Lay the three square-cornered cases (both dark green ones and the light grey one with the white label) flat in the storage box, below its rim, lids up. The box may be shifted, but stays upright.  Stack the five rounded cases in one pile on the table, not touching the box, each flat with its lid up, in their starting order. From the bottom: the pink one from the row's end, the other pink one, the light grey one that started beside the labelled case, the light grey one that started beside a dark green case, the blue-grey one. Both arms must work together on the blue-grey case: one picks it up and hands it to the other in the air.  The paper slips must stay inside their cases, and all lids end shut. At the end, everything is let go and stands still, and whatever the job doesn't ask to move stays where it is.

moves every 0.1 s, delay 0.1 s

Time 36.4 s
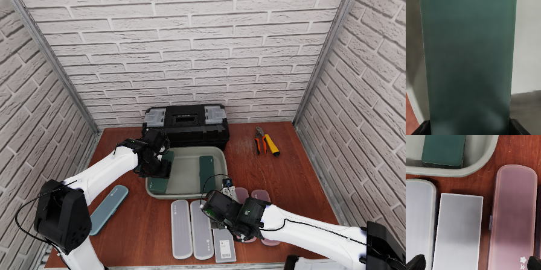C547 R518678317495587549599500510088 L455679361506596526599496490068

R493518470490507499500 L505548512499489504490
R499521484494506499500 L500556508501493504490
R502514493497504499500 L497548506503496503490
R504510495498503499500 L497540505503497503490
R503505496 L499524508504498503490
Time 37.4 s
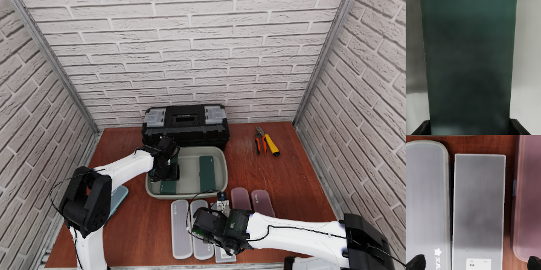C547 R514684308496591541600502504088 L458696366503597525600496501068

R505502498 L495511499500499504490
R503501499 L497508499
L498504499
hold
hold
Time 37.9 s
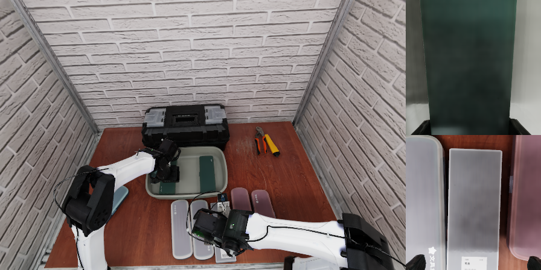C547 R515685307498592540600500504088 L457699366499597525600500502068

hold
hold
R499505499 L501499500500500499514
R498510497 L501499500500500499509
R497522493 L500490500500500499507
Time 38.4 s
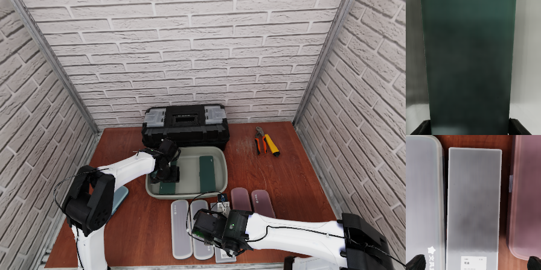C547 R515685307499592540600499504088 L457699366499597525600500502073

R496531492 L500482499
R495528496501502503500 L500464499
R493520501502502504500 L500446500
R490508505503502506500 L490441496502503499511
R490502505503501505500 L479446488502505499511
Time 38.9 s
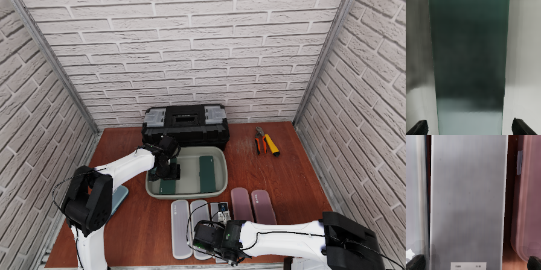C547 R516696303502592539600496504088 L457693366499597525600501502079

R493500504502501504500 L460465476501509500507
R495499503 L445482470500511500500
R497504503 L433493464499514500500
R497509503 L433492466501518499500
R498513502 L436488469504521497500
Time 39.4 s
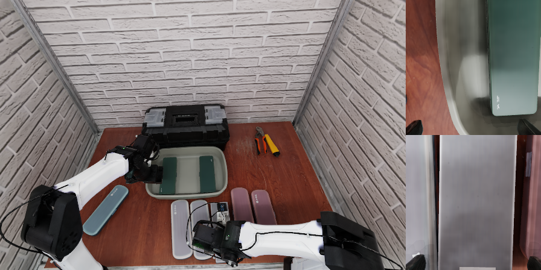C547 R515696304499592539600499504088 L438683355500597525600502495087

R498513502 L439487471506523497500
R497508503501500502461 L440489470506524497500
R498505502501500501461 L441491469506526497500
R501494501500500499480 L447492470505526497500
R503484500500500499480 L453493470504526497500
